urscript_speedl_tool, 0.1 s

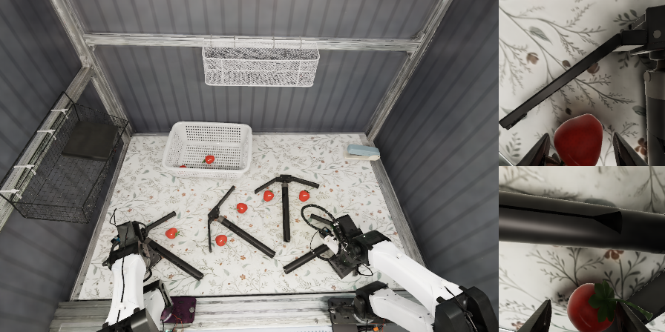R 332 886 261, 9 99 11, 81 -13 57, 59. L -333 889 246, -24 96 14, 62 4 79, 59. Camera 912, 2 80 60, 100 -2 0

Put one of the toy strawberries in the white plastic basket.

speedl(in_tool([0.000, 0.000, 0.000, 0.00, 0.00, 0.00]), a=5) # right
rq_move(106) # right
speedl(in_tool([0.000, 0.000, 0.000, 0.00, 0.00, 0.00]), a=5) # left
rq_move(106) # left
